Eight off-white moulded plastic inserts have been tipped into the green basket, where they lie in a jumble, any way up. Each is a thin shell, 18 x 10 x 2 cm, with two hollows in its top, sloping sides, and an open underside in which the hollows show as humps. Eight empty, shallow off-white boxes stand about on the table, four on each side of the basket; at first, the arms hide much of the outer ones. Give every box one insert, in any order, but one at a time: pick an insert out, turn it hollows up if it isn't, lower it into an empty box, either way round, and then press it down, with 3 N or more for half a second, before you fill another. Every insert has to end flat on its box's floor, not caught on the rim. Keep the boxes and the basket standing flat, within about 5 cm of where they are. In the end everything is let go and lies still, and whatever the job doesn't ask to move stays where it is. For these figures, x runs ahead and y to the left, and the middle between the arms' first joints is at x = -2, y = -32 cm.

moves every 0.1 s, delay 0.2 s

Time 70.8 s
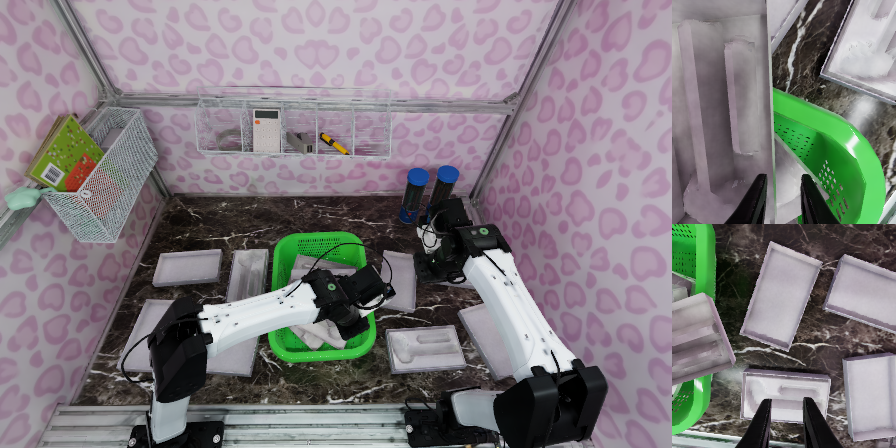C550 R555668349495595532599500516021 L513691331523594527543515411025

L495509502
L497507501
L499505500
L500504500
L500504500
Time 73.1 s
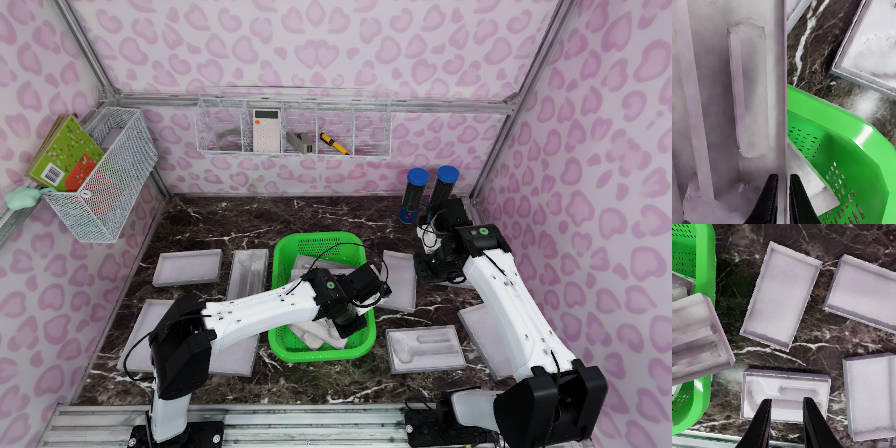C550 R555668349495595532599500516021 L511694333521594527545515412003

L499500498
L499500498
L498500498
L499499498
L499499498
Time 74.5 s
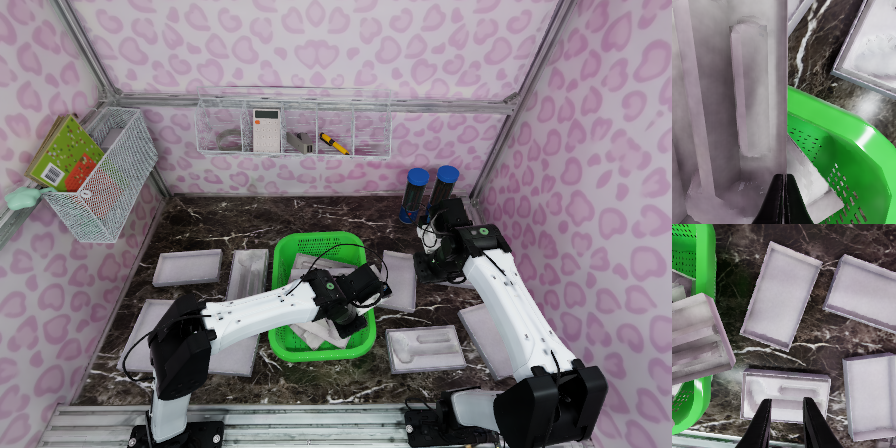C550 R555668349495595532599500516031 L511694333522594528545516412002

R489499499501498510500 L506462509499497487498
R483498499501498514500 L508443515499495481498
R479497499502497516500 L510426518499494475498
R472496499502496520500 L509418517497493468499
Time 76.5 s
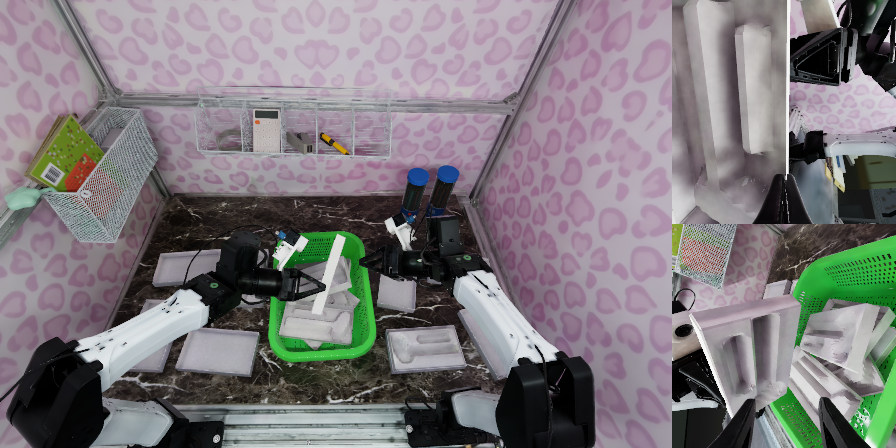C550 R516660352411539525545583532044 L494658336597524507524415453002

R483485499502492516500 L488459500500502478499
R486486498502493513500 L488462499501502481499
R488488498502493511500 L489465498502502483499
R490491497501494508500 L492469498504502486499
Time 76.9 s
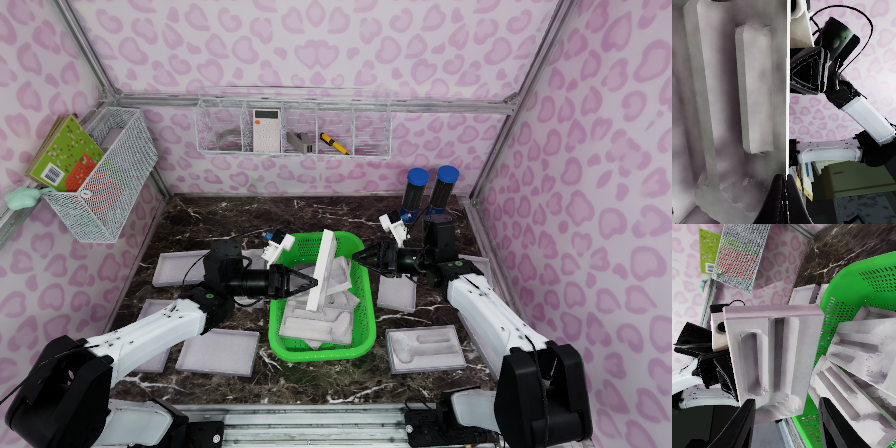C550 R512657354405525521531589534044 L490655336599507507509408463002

R491494497501494506500 L494473498505502489499
R493498496500495504500 L496477499505502492499
R494500495500496503500 L497482501506501494499
R495501495500497502500 L498485501506501496499
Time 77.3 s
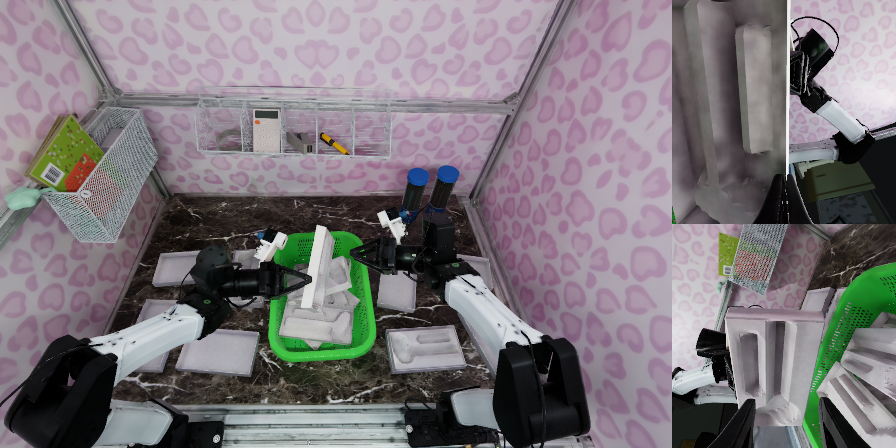C550 R511654354404519519525590536044 L488650335600498506500406465002

R495502495500497502500 L499488502506500497499
R496501497 L499489502505500497499
R498501499 L499489503505500497499
L499490502505500497499
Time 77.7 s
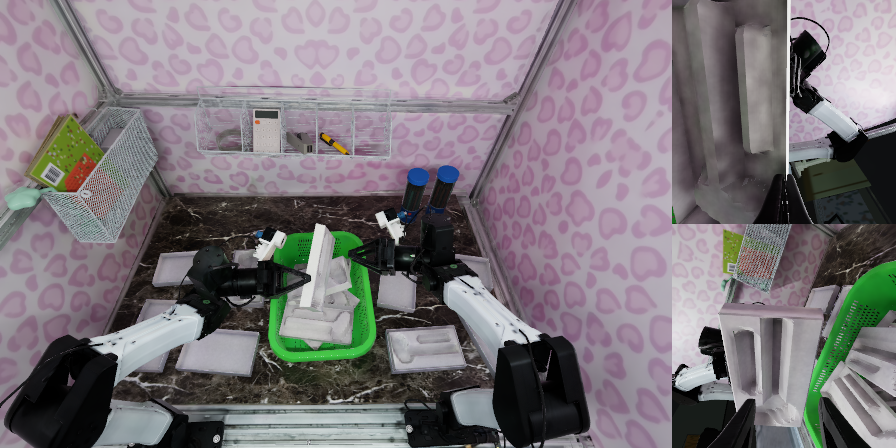C550 R510654353403517517522590537044 L488649335600497506499406465001

L500492502504500498499
L501494502503500499499
L501496502
L501496502
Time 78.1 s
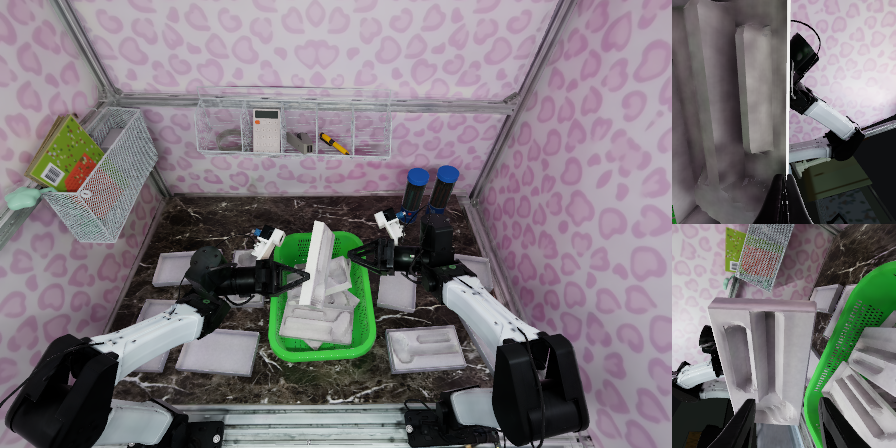C550 R510654353403516516521590537044 L487647335600494505497408462001

L500497501
hold
hold
hold
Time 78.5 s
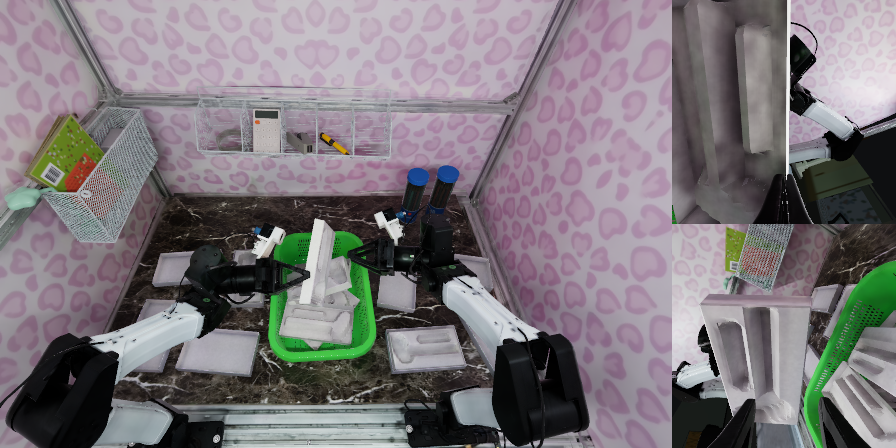C550 R510654353403516516521590537044 L487647336600494505496408461001

R490509501499500504500
R481516501499500507500
R482515502499501507500
R483502508502503508500
R484488512507505508500
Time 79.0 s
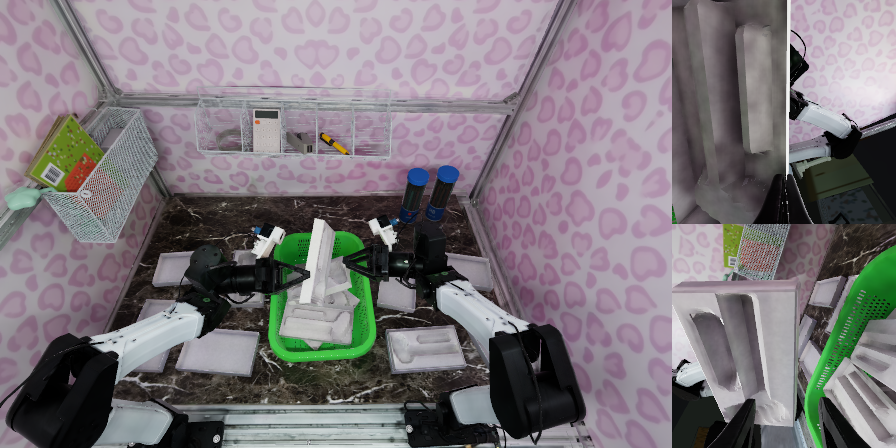C550 R505663351402514512518593531044 L487646336600494505496408460001

R488487510507504507500
R487484512507504505500
R486479515508504504500
R486482513506504503500
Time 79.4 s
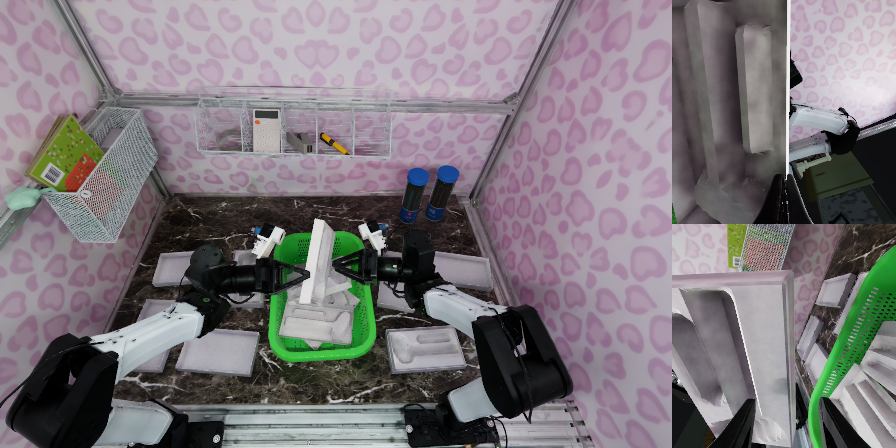C550 R500662352401508513512593534044 L487647336600494505497408461001

R488485512505504502500
R493489510504504501500
R496491510503504501500
R498490510503504501500
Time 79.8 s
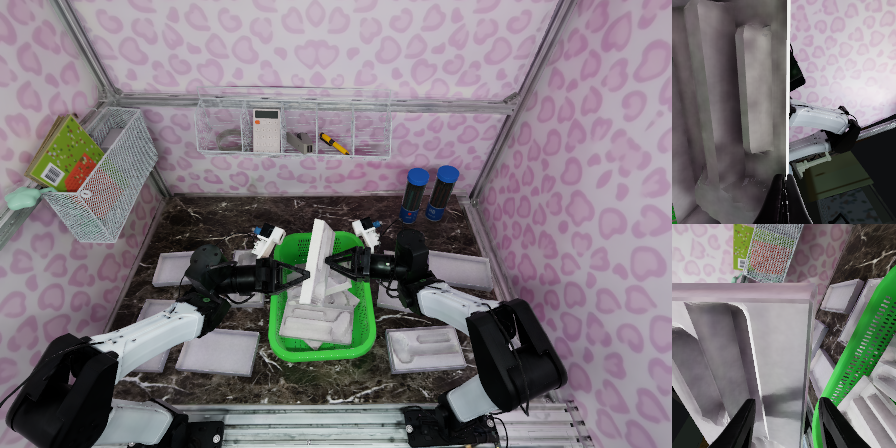C550 R496661352401507513511593536044 L487647336600494505497408461001

R500490510503504501500
R500489509503503501500
R500489509503503501500
R500489508503503501500
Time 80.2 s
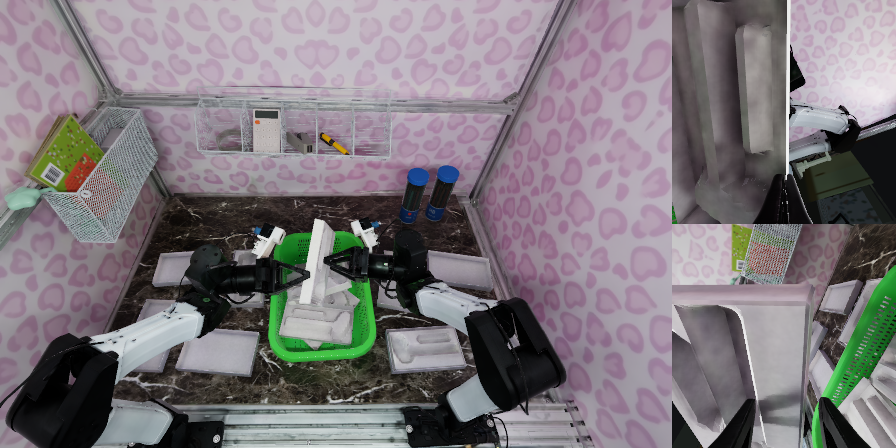C550 R496661353401507514512593536044 L487647336600494505497408461001

R500492507503503501500
R500496504
R500497502
R500498501
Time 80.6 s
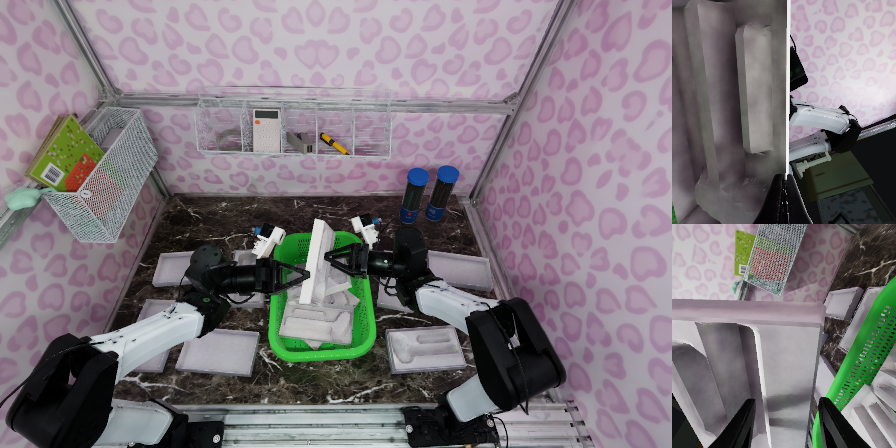C550 R495659355401506516512592537044 L487647336600494505497408461001

R500498500
hold
hold
hold
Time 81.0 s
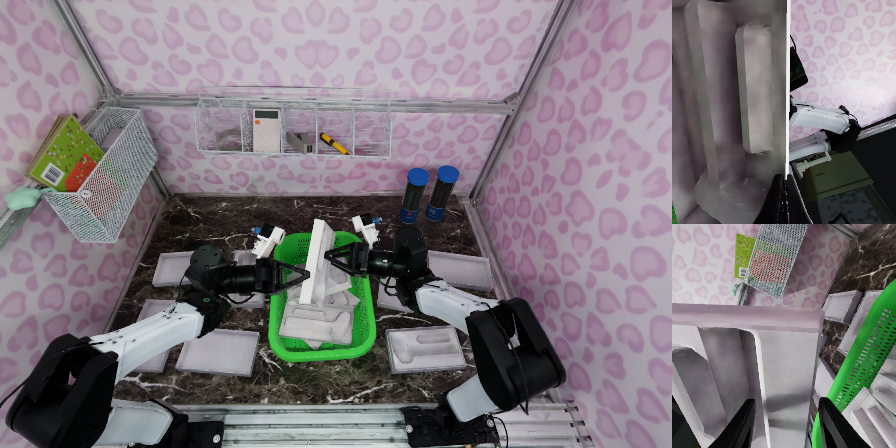C550 R496658355402506517512592538044 L487647336600494505497408461001

hold
R500499500500499500460
R500499500500499500460
R500499499500499500468
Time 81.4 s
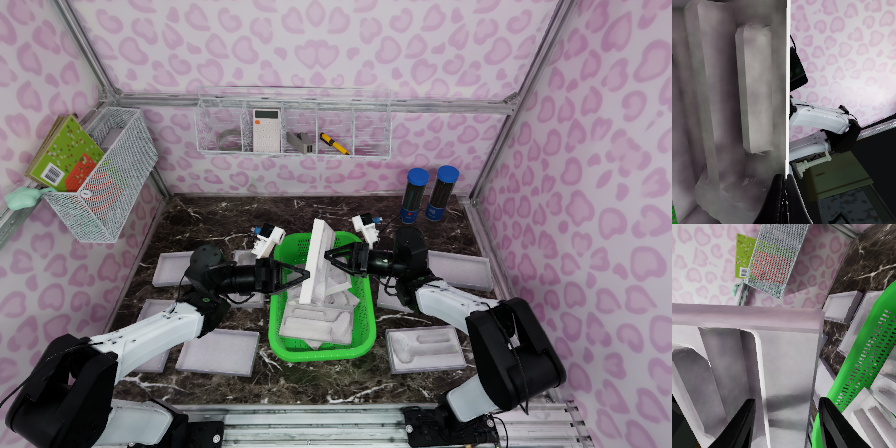C550 R496658356402506518512592538032 L487646336600494506497408460002

R500500499500499500469 L501502500
R500500499500499500470 L501502500
R500500499500499500470 L501502499
L501502500
L501502500
L501502500
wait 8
L500501500499500500522
L500501500499500500522
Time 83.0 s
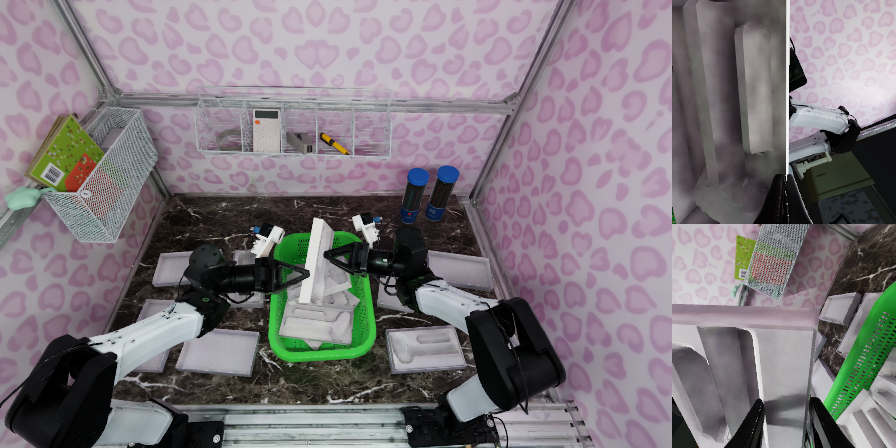C550 R496658356402506517512592538030 L487646336600494506497408460001

R500500500500500500480 L500501501499500500515
R501502503
R501502504499503500500
R500500500500500500500 L500500500
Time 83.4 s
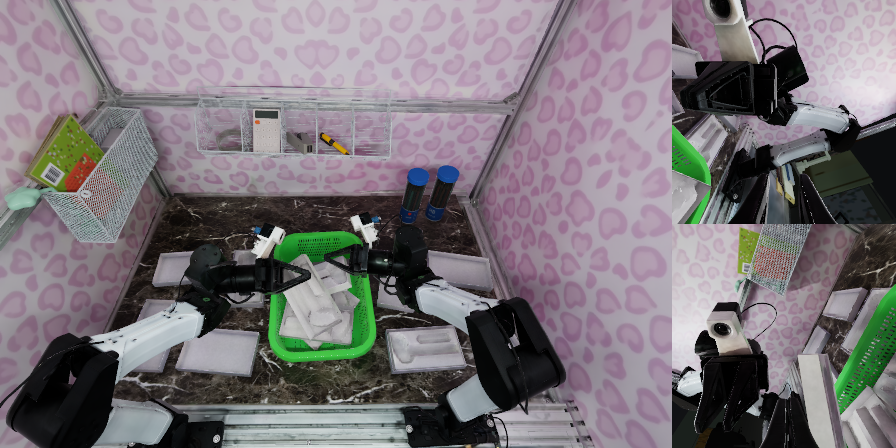C550 R495657354401505514510592539000 L487647336600494505497408461022

R500500500
hold
hold
hold
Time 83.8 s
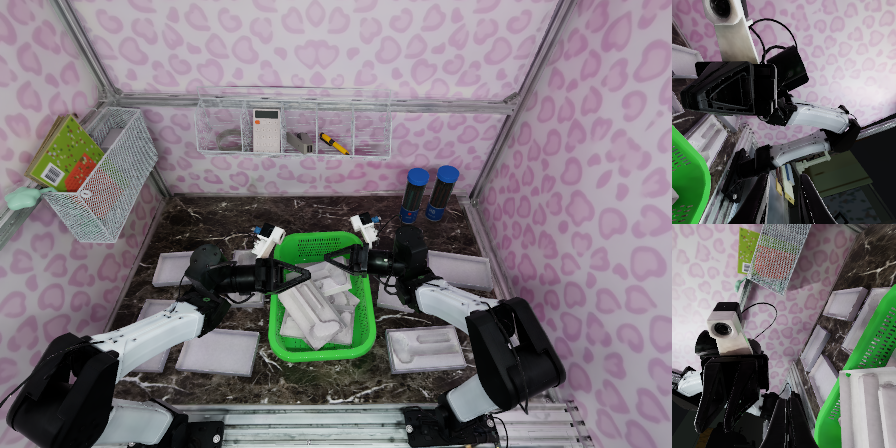C550 R495657354401505514510592539000 L487647336600494505496408461022

R500502500501500498500 L499503501500500502500
R499504499501500496500 L497504501500499503500
R499508497501500493500 L495507502500498506500
R500511496502500491500 L493507503500497508500
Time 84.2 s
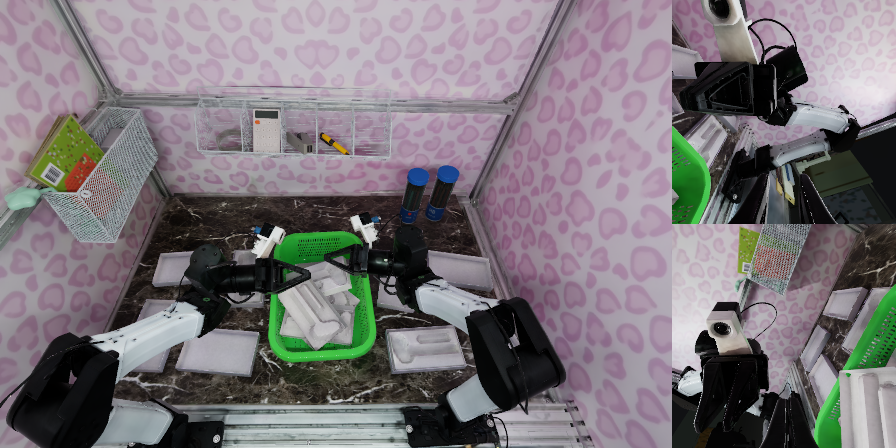C550 R495658354401506514511591539000 L487647336600495505497408461022

R501513493503500488525 L490506503502495510500
R501514490504499486525 L488505502503495511500
R501516489504499483517 L486507502503494513500
R502520488504499480500 L485511503502494515500
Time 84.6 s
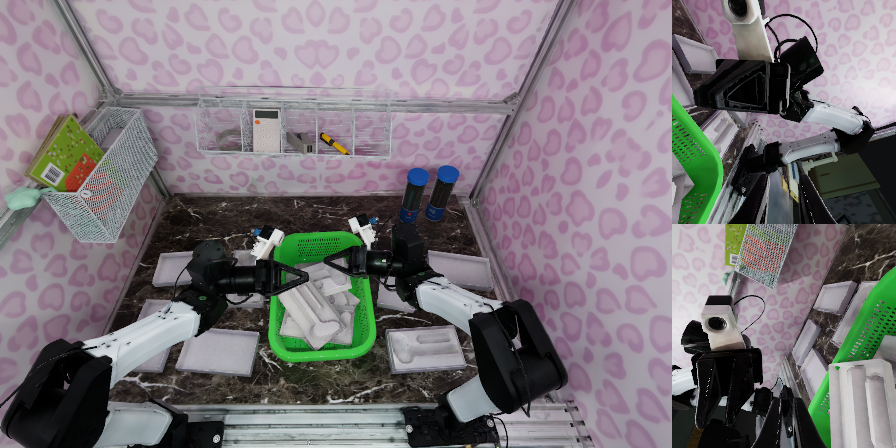C550 R495661353402515512519590540023 L486650336600503507505408462022

R504525487504499477500 L483514504502493517500
R506528486503498475500 L482516503502493518500
R509530484503498471500 L479517502501493520500
R512531483504497469500 L477518501501493521500
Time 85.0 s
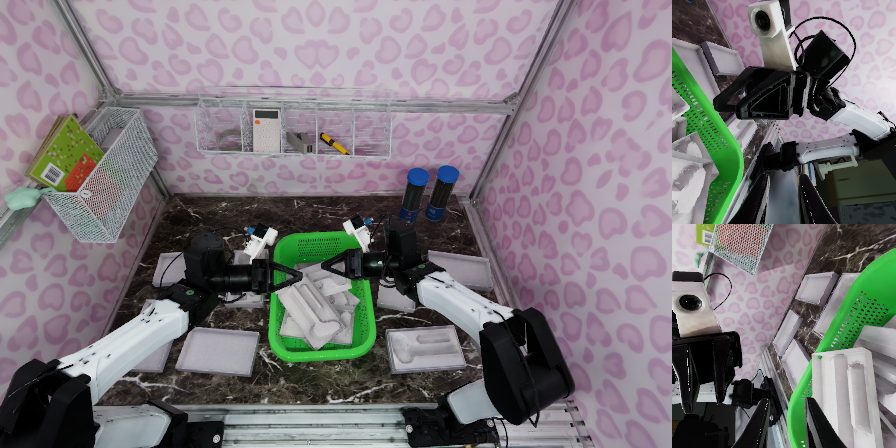C550 R494665351406532512534583545024 L482653338598517514521410461022

R515532481504496466500 L474518500501493523500
R518534481504495463500 L471519499501493525500
R521535481503494461500 L465520498501493529500
R523537482502494460500 L461521497501493532500
